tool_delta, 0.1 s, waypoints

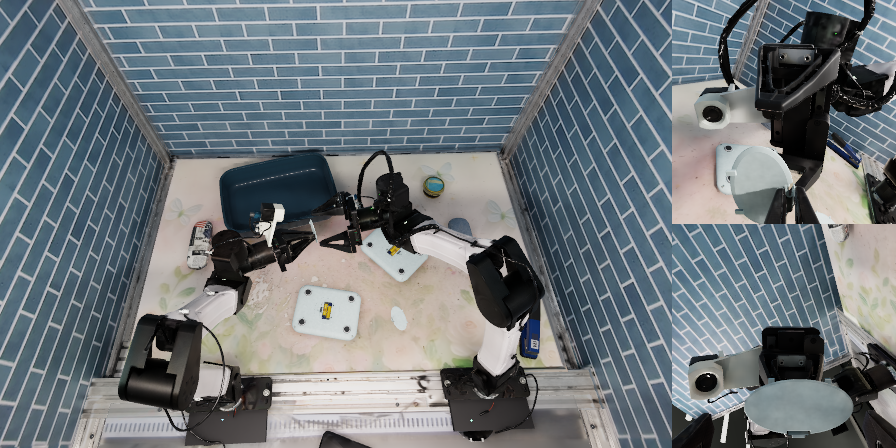R -45 751 437, -98 11 -17, 17 90 -39, 87. L -73 752 415, 92 1 38, 35 -45 -82, 4. Camera 980, -1 86 51, 100 1 0

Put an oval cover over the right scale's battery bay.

R505505508500499502501 L500499500501500500496
